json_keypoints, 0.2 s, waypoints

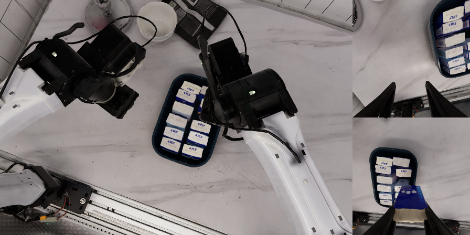R 311 -51 174, 16 2 -99, 9 -100 -1, 42. L 271 188 158, 16 -5 -99, -30 -95 0, 59. Camera 145 0 751, 20 7 -98, 34 -94 0
{"right": {"points": [292.1, -54.4, 292.2, 307.9, -20.6, 174.0, 313.6, -82.4, 173.4]}, "left": {"points": [252.0, 194.3, 275.9, 259.1, 150.5, 157.5, 282.9, 226.3, 157.6]}}

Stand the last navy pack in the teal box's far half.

{"right": {"points": [298.4, -24.5, 285.1, 318.0, 3.7, 166.7, 319.3, -52.8, 166.9]}, "left": {"points": [252.2, 194.6, 275.8, 258.4, 150.6, 157.5, 283.1, 226.7, 157.4]}}
